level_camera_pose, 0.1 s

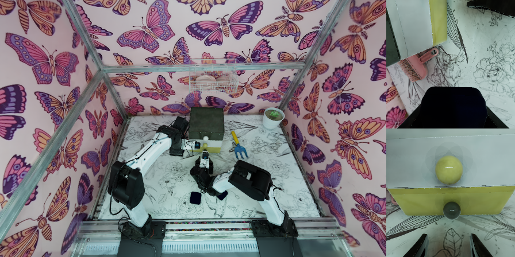R 51 852 458, 6 29 96, 100 3 -7, 50. L -89 739 467, 3 94 34, -9 34 -94, 59. Camera 898, -1 78 63, 100 2 0
R513713365506529596600503493050 L478685367503594534491534406059

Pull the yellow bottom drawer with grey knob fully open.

R513715365507529595600500493050 L478686367502594534491534406017
